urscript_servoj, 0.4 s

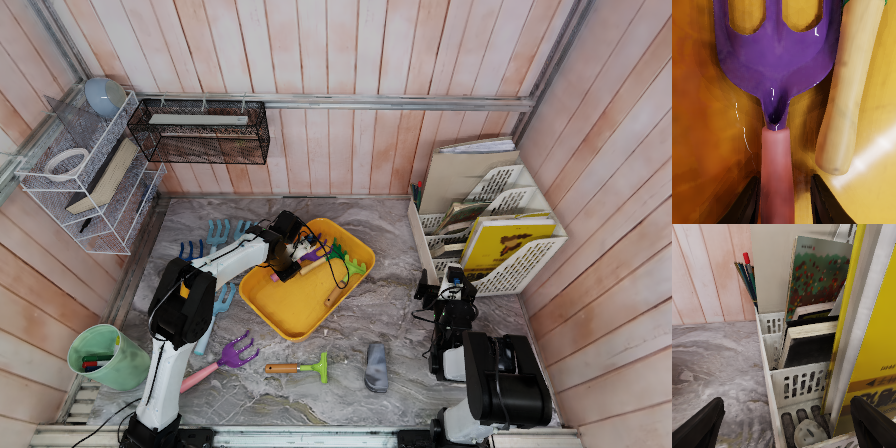R joints -4 91 12 71 4 0, 368 -344 126, 98 -14 -15, -15 -99 1, 89. L joints -28 131 102 -45 -2 23, 447 74 20, 26 -9 -96, -76 -63 -15, 35. Camera -82 -72 933, 61 1 -79, 1 -100 0
servoj([-0.0785, 1.5864, 0.2104, 1.2447, 0.0735, -0.0049]) # right
rq_move(0) # right
servoj([-0.4834, 2.2938, 1.7727, -0.7799, -0.0426, 0.4080]) # left
rq_move(154) # left

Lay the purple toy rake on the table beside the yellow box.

servoj([-0.4846, 2.2943, 1.7598, -0.7695, -0.0533, 0.3931]) # left
rq_move(167) # left
